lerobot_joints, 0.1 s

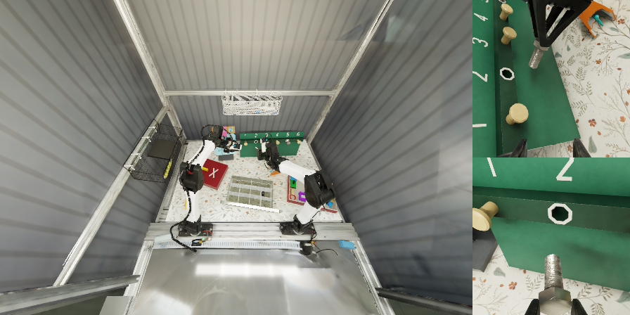R joints 23 98 65 5 5 8, 470 -116 174, 84 27 -48, 26 -96 -8, 22. L joints -16 120 112 -44 46 90, 468 42 215, 21 -81 -55, -76 22 -61, 34. Camera -147 49 897, 61 1 -79, -1 -100 -2
{"right_j1.pos": 23.2, "right_j2.pos": 97.8, "right_j3.pos": 64.7, "right_j4.pos": 4.9, "right_j5.pos": 5.4, "right_j6.pos": 7.5, "right_grip.pos": 24, "left_j1.pos": -16.2, "left_j2.pos": 120.3, "left_j3.pos": 112.5, "left_j4.pos": -43.7, "left_j5.pos": 45.9, "left_j6.pos": 89.7, "left_grip.pos": 36}

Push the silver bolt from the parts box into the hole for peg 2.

{"right_j1.pos": 23.8, "right_j2.pos": 98.9, "right_j3.pos": 65.8, "right_j4.pos": 8.4, "right_j5.pos": 7.3, "right_j6.pos": 6.1, "right_grip.pos": 0, "left_j1.pos": -16.2, "left_j2.pos": 120.3, "left_j3.pos": 112.5, "left_j4.pos": -43.7, "left_j5.pos": 46.0, "left_j6.pos": 89.7, "left_grip.pos": 37}
